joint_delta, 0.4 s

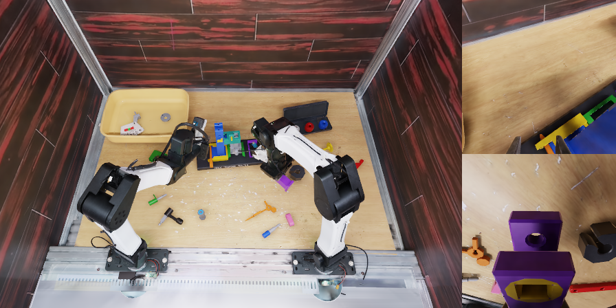R joints 29 108 85 -78 7 -14, 274 -168 95, -10 -20 -98, 70 -71 7, 26. L joints -27 98 45 25 -3 -1, 422 102 111, 81 -35 -47, -40 -91 -2, 28. Camera -137 -15 981, 49 2 -87, 2 -100 -1

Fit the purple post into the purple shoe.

R496436501619497606474 L500500500500500500501
